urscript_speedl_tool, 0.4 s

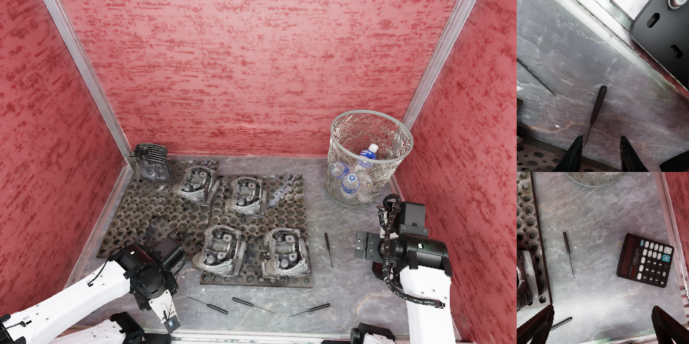R 315 678 336, 11 88 47, 98 -1 -21, 90. L -272 815 261, -6 100 6, -82 -1 -57, 32. Camera 882, 0 74 67, 100 0 0

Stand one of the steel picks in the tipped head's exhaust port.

speedl(in_tool([0.000, 0.000, 0.000, 0.00, 0.00, 0.00]), a=5) # right
rq_move(0) # right
speedl(in_tool([0.018, 0.000, 0.096, -0.02, -0.15, 0.00]), a=5) # left
rq_move(166) # left
